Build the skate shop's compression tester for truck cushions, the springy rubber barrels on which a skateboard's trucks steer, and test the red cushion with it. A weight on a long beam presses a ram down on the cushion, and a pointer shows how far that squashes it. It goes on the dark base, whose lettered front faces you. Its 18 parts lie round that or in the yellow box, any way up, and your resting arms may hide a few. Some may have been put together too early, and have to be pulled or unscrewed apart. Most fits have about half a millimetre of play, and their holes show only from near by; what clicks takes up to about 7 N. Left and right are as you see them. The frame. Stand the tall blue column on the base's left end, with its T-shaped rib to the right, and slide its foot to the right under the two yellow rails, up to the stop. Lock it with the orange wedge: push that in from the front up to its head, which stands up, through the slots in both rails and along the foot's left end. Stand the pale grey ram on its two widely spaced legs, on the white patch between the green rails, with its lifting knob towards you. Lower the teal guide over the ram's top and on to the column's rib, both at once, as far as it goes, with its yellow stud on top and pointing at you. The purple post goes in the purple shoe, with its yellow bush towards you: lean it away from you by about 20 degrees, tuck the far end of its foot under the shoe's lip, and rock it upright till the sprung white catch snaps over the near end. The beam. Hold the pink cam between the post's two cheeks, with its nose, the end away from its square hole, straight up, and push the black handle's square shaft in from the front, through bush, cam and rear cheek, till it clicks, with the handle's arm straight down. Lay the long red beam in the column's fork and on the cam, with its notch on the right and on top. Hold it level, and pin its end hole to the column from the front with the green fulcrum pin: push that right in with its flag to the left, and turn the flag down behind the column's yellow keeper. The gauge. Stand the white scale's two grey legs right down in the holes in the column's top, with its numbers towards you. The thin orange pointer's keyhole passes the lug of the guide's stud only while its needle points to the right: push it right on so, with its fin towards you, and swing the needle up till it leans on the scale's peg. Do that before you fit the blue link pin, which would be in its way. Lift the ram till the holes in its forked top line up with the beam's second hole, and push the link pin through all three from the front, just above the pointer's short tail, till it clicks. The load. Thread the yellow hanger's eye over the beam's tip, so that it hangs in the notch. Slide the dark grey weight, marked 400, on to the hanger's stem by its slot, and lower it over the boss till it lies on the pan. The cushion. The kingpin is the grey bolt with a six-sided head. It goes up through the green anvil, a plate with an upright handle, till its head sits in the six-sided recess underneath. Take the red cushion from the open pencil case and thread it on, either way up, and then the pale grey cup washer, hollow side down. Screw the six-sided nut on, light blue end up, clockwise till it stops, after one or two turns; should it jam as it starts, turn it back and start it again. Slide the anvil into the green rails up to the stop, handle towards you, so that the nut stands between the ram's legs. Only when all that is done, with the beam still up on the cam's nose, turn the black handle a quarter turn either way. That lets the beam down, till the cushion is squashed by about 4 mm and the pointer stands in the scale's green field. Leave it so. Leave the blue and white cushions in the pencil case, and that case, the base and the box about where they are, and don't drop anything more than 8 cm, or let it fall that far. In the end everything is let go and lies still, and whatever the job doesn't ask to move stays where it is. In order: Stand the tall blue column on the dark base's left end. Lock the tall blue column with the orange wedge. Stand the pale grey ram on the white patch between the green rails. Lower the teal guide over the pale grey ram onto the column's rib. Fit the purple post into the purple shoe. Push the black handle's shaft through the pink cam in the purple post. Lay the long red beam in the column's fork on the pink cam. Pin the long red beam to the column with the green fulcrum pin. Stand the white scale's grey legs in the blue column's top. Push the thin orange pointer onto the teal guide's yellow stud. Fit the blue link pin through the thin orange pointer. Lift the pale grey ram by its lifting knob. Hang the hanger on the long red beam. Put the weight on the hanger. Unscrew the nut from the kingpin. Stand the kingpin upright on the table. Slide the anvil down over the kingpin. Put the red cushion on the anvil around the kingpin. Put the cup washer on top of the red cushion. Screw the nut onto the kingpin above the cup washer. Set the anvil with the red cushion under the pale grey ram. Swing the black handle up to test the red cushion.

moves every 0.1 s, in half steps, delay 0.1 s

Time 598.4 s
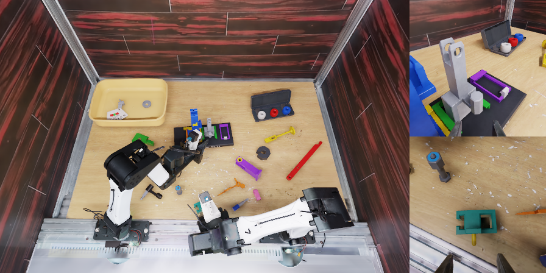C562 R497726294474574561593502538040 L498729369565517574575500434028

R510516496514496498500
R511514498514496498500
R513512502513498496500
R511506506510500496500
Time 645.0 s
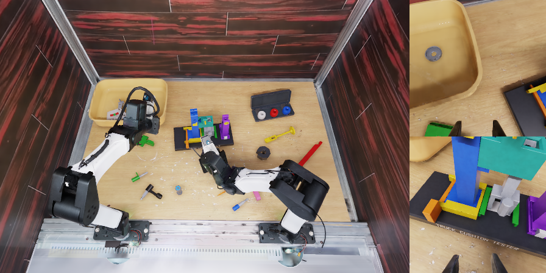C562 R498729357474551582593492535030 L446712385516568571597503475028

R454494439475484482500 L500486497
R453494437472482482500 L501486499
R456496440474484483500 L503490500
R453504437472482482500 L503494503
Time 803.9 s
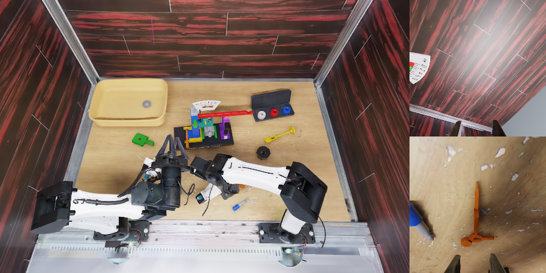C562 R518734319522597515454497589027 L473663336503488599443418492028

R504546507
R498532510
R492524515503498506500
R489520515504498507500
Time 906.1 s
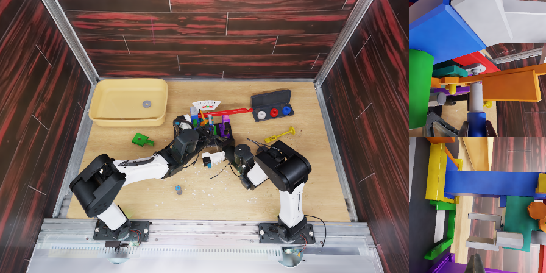C562 R507728373446517582493401515000 L504707369555532577547412503016

L496500525498498518500
L496500525498498518500
L495498521501498507500
L492494518503496494500
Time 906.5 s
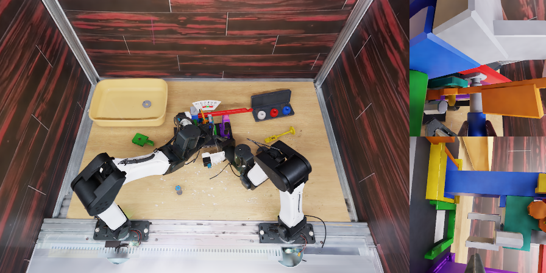C562 R507728373446517582493401515000 L504707372553536577552415504016

L489492521505494485500
L488490525507492475500
L485486528508492473500
L482484530508490473500
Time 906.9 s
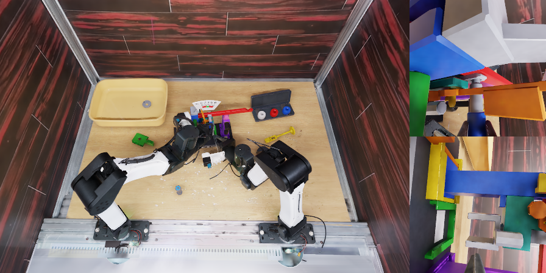C562 R507728373446517582493401515000 L504707372555533577548412504016

L483484529505490490500
L483484529505488506500
L483486529505488509500
L483486529504488507500
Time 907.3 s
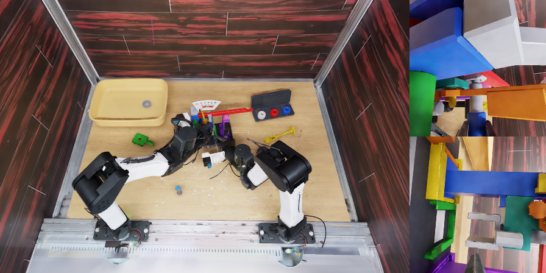C562 R507728373446517582493401515000 L504707372556530577543410503016

L482486528505488506500
L482486528505488506500
L482486528505488506500
L482484528505488506500
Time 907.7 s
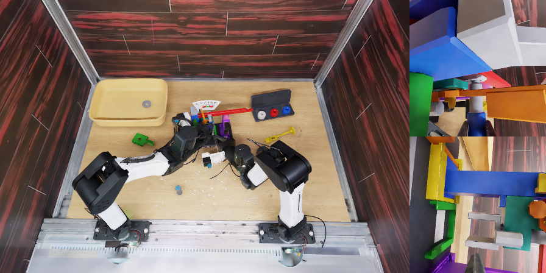C562 R507728373446517582493401515000 L504707372556531577545411504015

L482484528506488503500
L482486528506488503500
L480478529507488502500
L480470532508486500500
L480462532510486499500
L480454535513486496500
L479448536514484495500
L480440537516484494500
L480440537514484503500
L480440537512484513500
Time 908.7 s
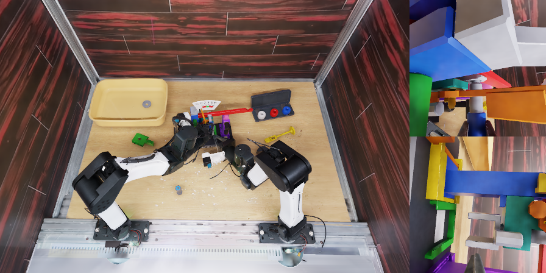C562 R507728373446517582493401515000 L504707372556532576546411504015

L479442536514484506500
L480442532516486494500
L480442532519486480500
L480442532521486470500
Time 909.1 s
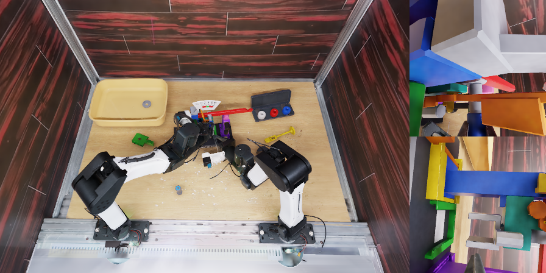C562 R507728373446517582493401515000 L504707373554536576550413505015

L480442532519486477500
L480440532518486487500
L482442533516486491500
L482442533516486491500
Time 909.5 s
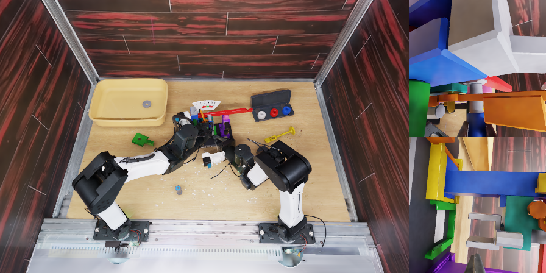C562 R507728373446517582493401515000 L504707373555533577547412504015

L482442533516486491500
L480442532516486491500
L482442533516486491500
L482442530516486491500
L483444529516486491500
L483444529516486491500
L488456522512490492500
L491466517509492495500
L492474512507494496500
L492474512507494496500
L494480508506496497500
L497484506504496496500
L497490503503498497500
L500494500501498499500
L502500496500500500500
L503504494
L503504494
L503504494
L503504494
L503504494
L503504494
L502504496
L503504494
L503504494
L503504494
L503504494
L503508492499502501500
L505514487497504503500
L505518485496504504500
L505518485496504504500
L505518485496504504500
L503510486497502503515
L502502490500500500515
L503504489499502501510
L506508483496506501500
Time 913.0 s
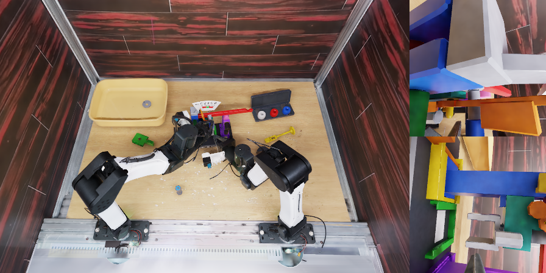C562 R507728373446517582493401515000 L503706374553531579546411504029

L509514481494508503500
L509514481494510503500
L511514479494510503500
L511516479493510504500
L511516479493510504500
L509516481494508503500
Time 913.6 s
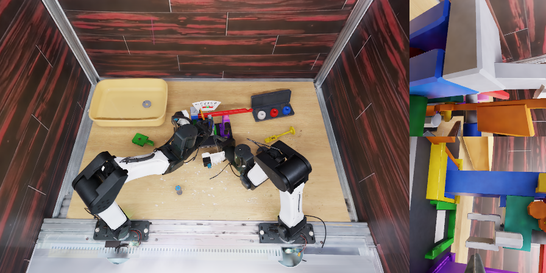C562 R507728373446517582493401515000 L503705374553530580546411504029

L506514483494506503500
L503514489494504503500
L502510490
L502506493
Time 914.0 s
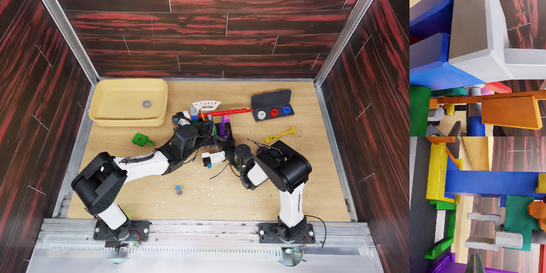C562 R507728373446517582493401515000 L503707373554532577547412504029

L502502496
hold
hold
hold
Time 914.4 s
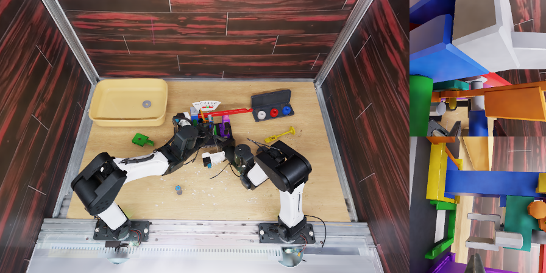C562 R507728373446517582493401515000 L504707372555533576547412504029

R520494490486502491524 L492494488
R540486479474506483524 L484490477
R558480474464508476514 L477484464
R565496473454508471500 L475480464501500499500
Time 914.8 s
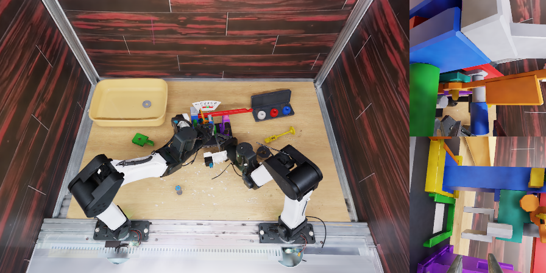C562 R510722371448521583490402519024 L502707369556534576547412505029

R568534467442508464500 L481488479
R567552466435508462500 L488500492
R564550466434506463500 L494508503
R565544464434506463500 L496512504
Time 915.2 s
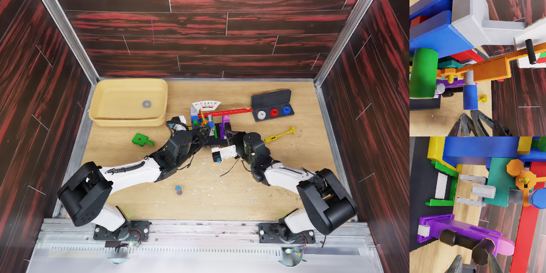C562 R520717369457542580481409537024 L500703365557532576545411503029

R568540465435506465500 L497510503
R568536462436504466500 L497508503
R568532462436504466500 L497508503
R567528463438504468500 L497508503
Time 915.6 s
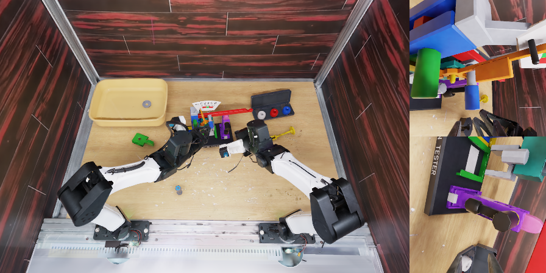C562 R529718368468564570471423557024 L500703365557532576545411503029

R565532467438504468500 L499508501
R568540467435506468500 L500506503
R572544469435506468500 L501506501
R575538472438506468500 L501506501
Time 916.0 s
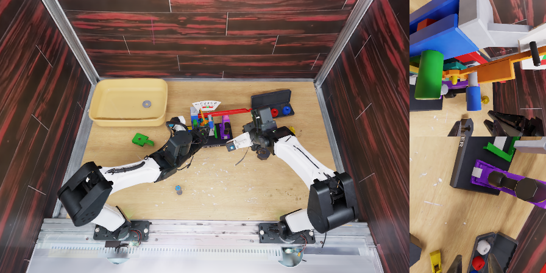C562 R540718368482584551465446576024 L500704365556532576546411504029

R576536479439506466500 L501504501
R576536482439506466500
R577538486439506466500
R580538489438508468500
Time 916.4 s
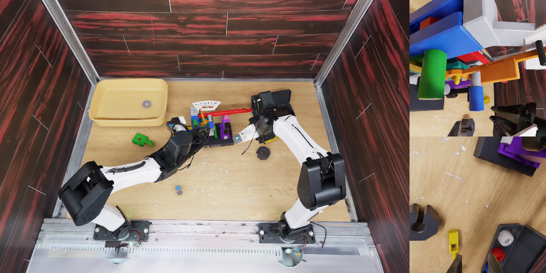C562 R550720371497595531463470588024 L500705365556533576546411504029

R582542492438508468500
R584544496438506468500
R584550496439506469500
R581552496442504472500
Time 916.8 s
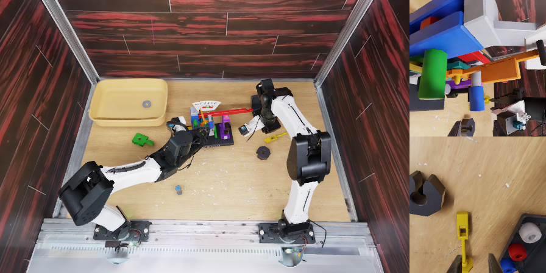C562 R560724376509599512465492594024 L500705365556533576546412504029

R573548490447504475500
R564544481455502481500
R552536474462500486500
R544532471468498489500
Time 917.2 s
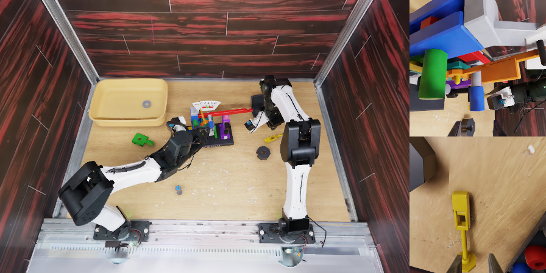C562 R571732383521598493470513594024 L500705365556533576546412504029

R536530475471498492500
R531528477475498493500
R526528478476498495500
R524526476476498495500
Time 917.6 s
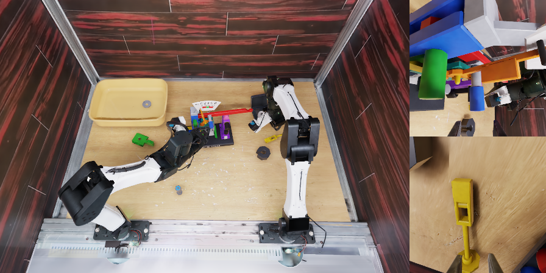C562 R576735383524596488471518594024 L500705365556533576546412504029

R521524478476498495500
R521526478476498495500
R521526475476500495500
R518522472478500496500
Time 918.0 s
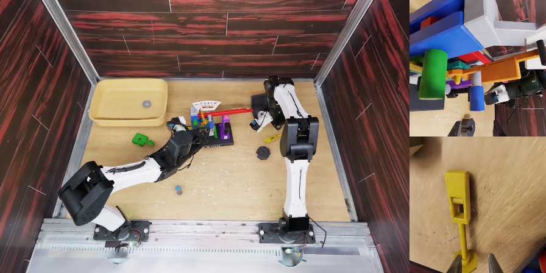C562 R578736385525596487471520594024 L500705365556533576546412504029

R515518469479500498500
R510516469479498498500
R508514471479498498500
R507514469479498498500
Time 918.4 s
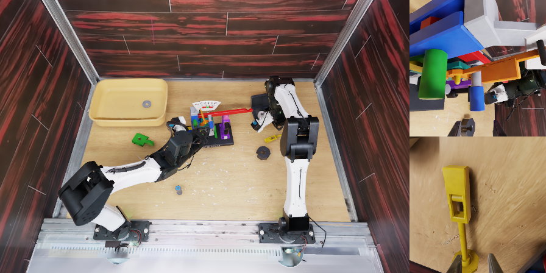C562 R579737385525596486472521594024 L500705365556533576546412504029

R507516469479498498500
R505514471482498498500
R505508479486500499500
R503500486492500500500
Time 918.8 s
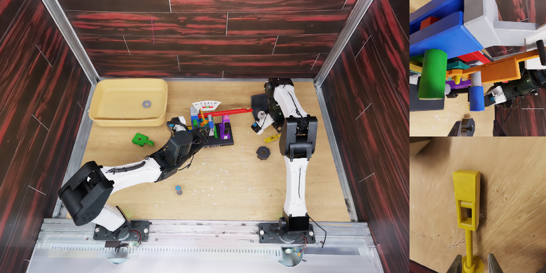C562 R579739382526594480471527592024 L500705366556533576546412504029

R503498494
hold
hold
hold
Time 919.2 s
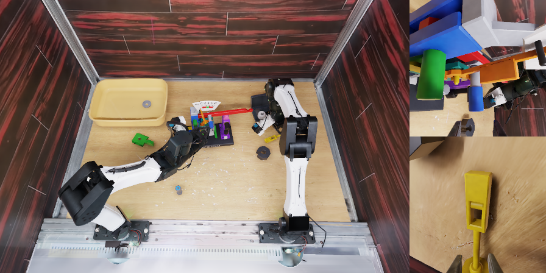C562 R580739381526594477471530591024 L500704366556533576546411504029

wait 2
R501502499515500505500
R503504497528500510500
R504496499542500516500
R503474524559502519500
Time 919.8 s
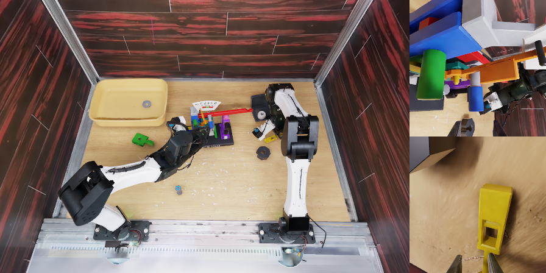C562 R581743377526593475471532590024 L500704366556533576546411504029

R500476535566502521500
R497480541567500523500
R494484541567498523500
R494480544567498523500
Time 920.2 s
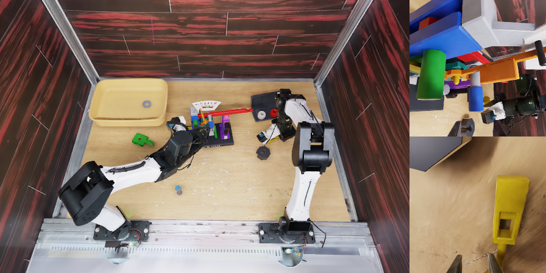C562 R583742373517598496471509595024 L500704366556533576546411504029

R494476546567498523500
R494474549568498521500
R494474549568498521500
R495474548568498521500
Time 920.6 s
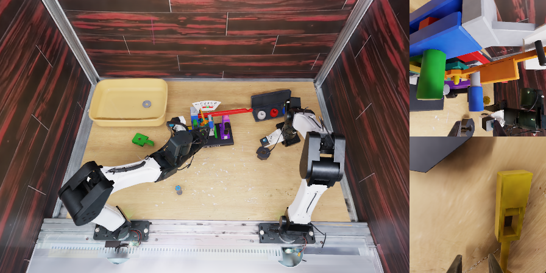C562 R584744372509598518473485595024 L500704366556533576546411504029

R492468551556496516500
R491462552545496510500
R488458552535494506500
R489462538527496505500
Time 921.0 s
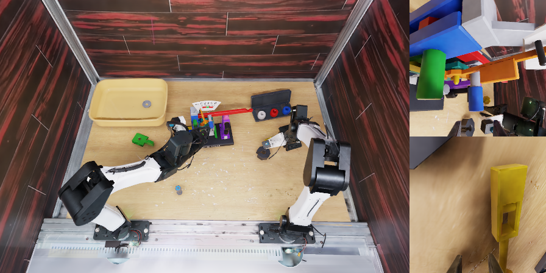C562 R585745374503594534475468591024 L500704366556533576546411504029

R489466526521496505500
R488468522518496505500
R491472519517498504500
R494484514511498503500
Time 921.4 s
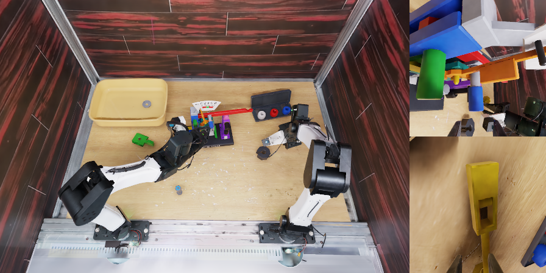C562 R584742377501591540474461588024 L500704366556533576546411504029

R497496506
hold
hold
R500504497
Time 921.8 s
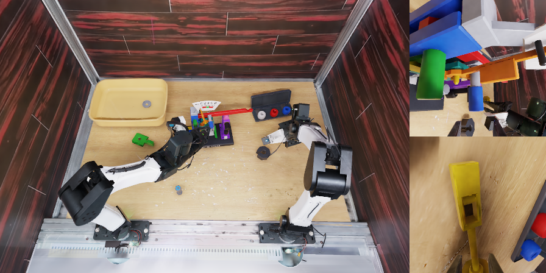C562 R583740378500590544474457587024 L500704366556533576546411504029

R500504497
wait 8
R503510503
R503516506
R502522509
R504526510
R504526513501500499500
R504524513
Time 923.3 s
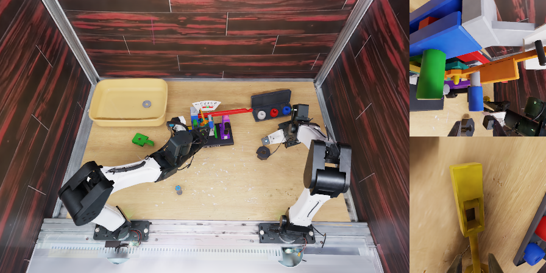C562 R583742379500590544474458587024 L500704366556533576546411504029

R504524513
R502520511
R502514509
R503510506
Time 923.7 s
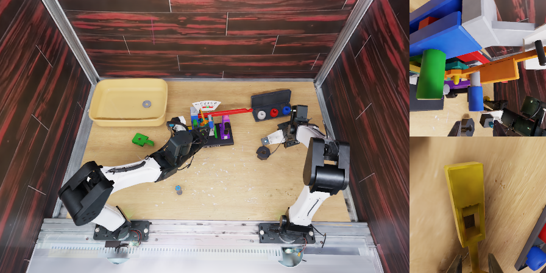C562 R584744380500590544474457586024 L500704366556533576546411504029

R503508503
R503508503
R500508503
R501508501
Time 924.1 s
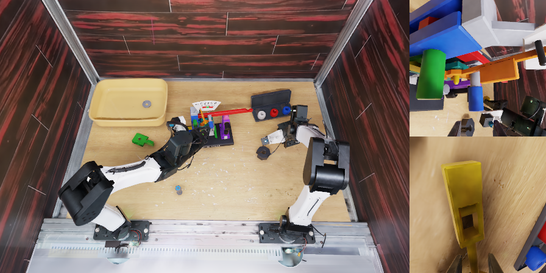C562 R584744380500589545474457586024 L500704366556533576546411504029

R501506501
hold
hold
hold
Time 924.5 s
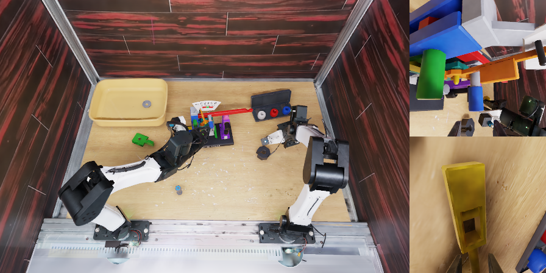C562 R584746381500590545474457586024 L500704366556533576546411504029

hold
R500500500500500500495
R501500501500500500495
R501500501500500500494
R500500500500500500494
R500498500500500500494
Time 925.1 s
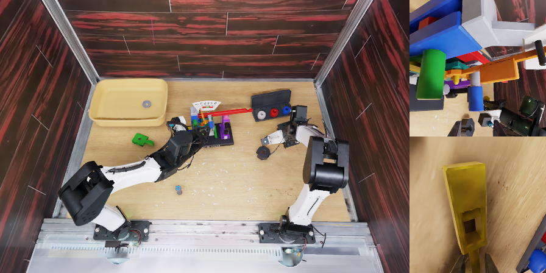C562 R584746380500590544474457586017 L500704366556533576546411504029

R500498500500500500495
R501498501500500500495
R500498500500500500495
R500498500500500500495
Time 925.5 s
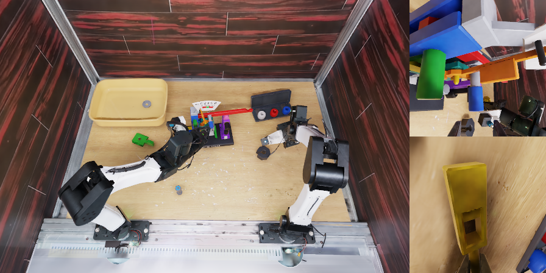C562 R584746380500590544474457586009 L500704366556533576546411504029

R500498500500500500495
R500498500500500500495
R500498500500500500495
R500472500500500500507
R500446500
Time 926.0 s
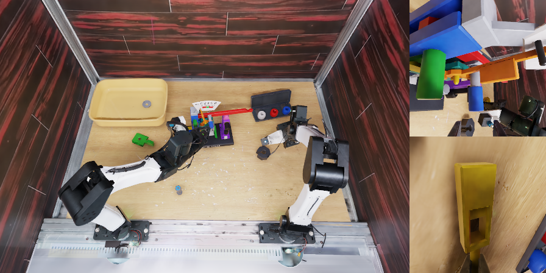C562 R584746380500590544474457586007 L500704366556533576546411504029

R496424504501502507500
R491410508504502516500
R480412508503504530500
R472426504498506545500
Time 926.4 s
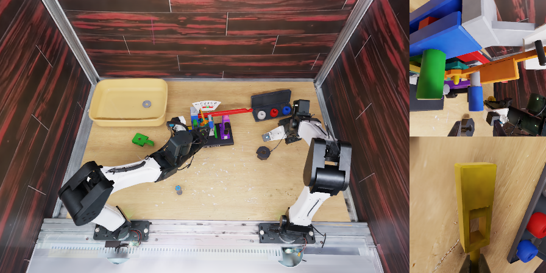C562 R584739381499590543474458587008 L500704366556533576546411504029

R462438500495506554500
R456444500493504561500
R452454498492504565500
R450460499490504566500
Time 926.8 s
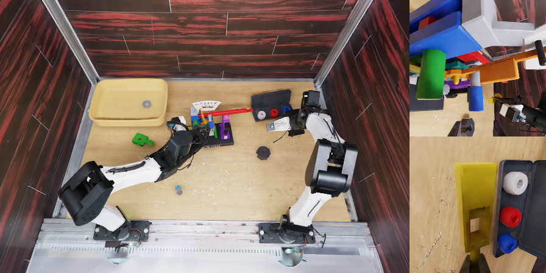C562 R582729384483588544485453587008 L500704366556533576546411504029

R450466499489504567500
R450464499490504569500
R452462504492504568500
R452460504492504568500
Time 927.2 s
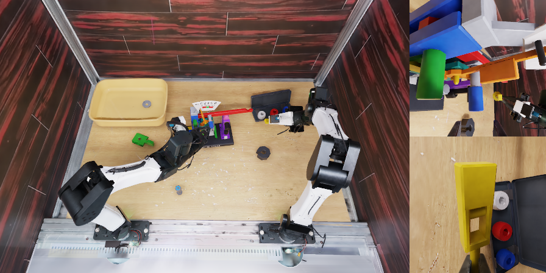C562 R577724385459581542502455589008 L500704366556533576546411504029

R452460506493504569500
R452460506493504569500
R453460505491504570500
R453458508493504569500
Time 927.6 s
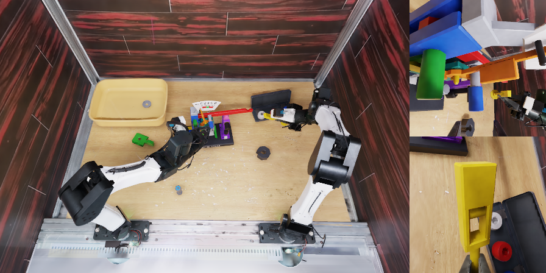C562 R572721387439568540516461590008 L500704366556533576546411504029

R454458509494504571500
R456456511494504571500
R457460512494504571500
R457466510494504571500
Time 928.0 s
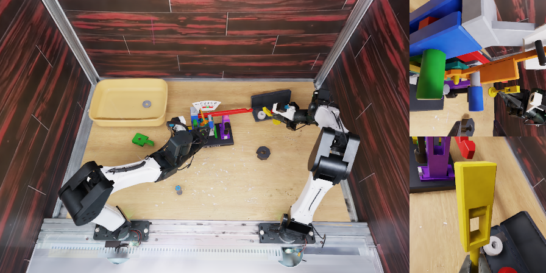C562 R567717389424550540528470591008 L500704366556533576546411504029

R454472507494504571500
R451470509494502571500
R451464512497502568500
R447452516503498565500
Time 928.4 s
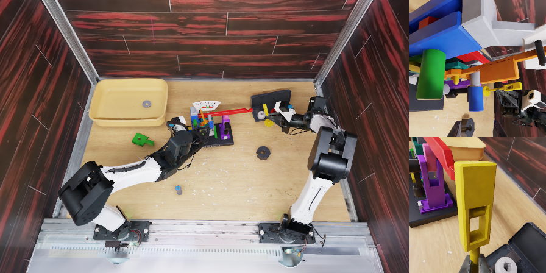C562 R562719389415529544542487590008 L500704366556533576546411504029

R451448515508496553500
R454452512509496546500
R460464501508494536500
R459478491506492527500
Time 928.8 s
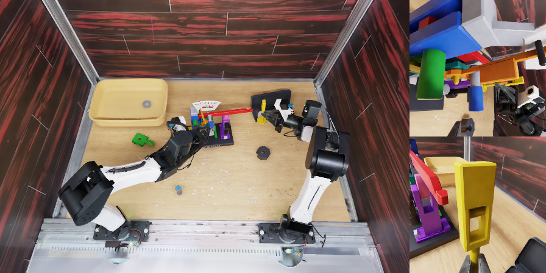C562 R557717393412511547547496588008 L500704366556533576546411504029

R462478486508492517500
R469478487509492510500
R478480491510494505500
R482494492508496503500
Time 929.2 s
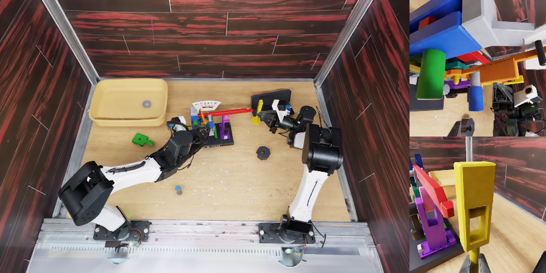C562 R552716392411503546546500589008 L500704366556533576546411504029

R481508491
R481512491
R485508492
R492502494
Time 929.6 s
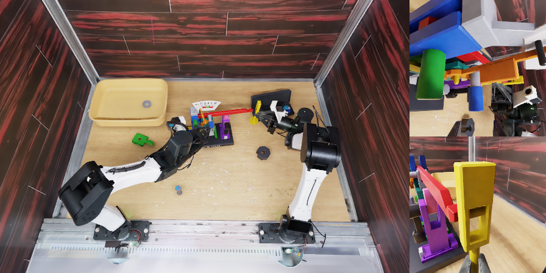C562 R550717392410501544544499590008 L500704366556533576546411504029

R495500494
R496502496
R496504496
R496502498
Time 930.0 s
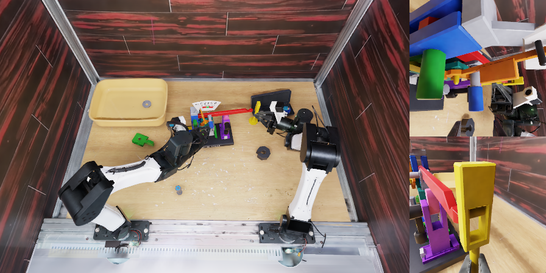C562 R550716391410500544544498590008 L500704366556533576546411504029

R497502497
hold
hold
hold
